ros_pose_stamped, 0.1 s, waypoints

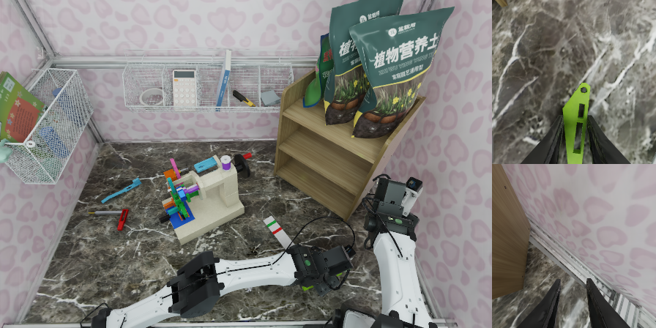R 257 -485 186, 38 -69 -62, -77 -61 20, 37. L 162 -289 14, 23 -43 -87, -88 -47 0, 31. Camera -122 -55 879, 64 0 -77, -1 -100 -1
right_pose: {position: {x: 0.2571, y: -0.4852, z: 0.1862}, orientation: {x: 0.828, y: -0.350, z: 0.346, w: 0.269}}
right_gripper: {position: 0.0366}
left_pose: {position: {x: 0.1622, y: -0.2889, z: 0.0142}, orientation: {x: 0.830, y: -0.497, z: 0.216, w: 0.129}}
left_gripper: {position: 0.0314}

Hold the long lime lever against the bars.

right_pose: {position: {x: 0.2569, y: -0.4855, z: 0.1863}, orientation: {x: 0.828, y: -0.349, z: 0.347, w: 0.267}}
right_gripper: {position: 0.0358}
left_pose: {position: {x: 0.1626, y: -0.2829, z: 0.0363}, orientation: {x: 0.831, y: -0.498, z: 0.213, w: 0.124}}
left_gripper: {position: 0.0000}
